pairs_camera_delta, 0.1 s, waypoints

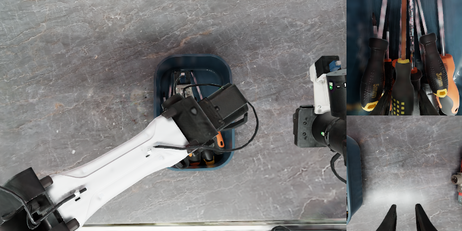R 249 5 661, -6 -18 98, 100 -3 5, 28. L 21 37 737, -2 6 100, 100 -5 3, 39. Camera 777, 0 -16 -99

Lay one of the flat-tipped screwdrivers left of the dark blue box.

R: position x=+0 y=+0 z=+0 rotation rx=+0.0 ry=-0.1 rz=+0.5 | L: position x=+0 y=+0 z=+0 rotation rx=+0.0 ry=+0.3 rz=-0.2 grip=-39
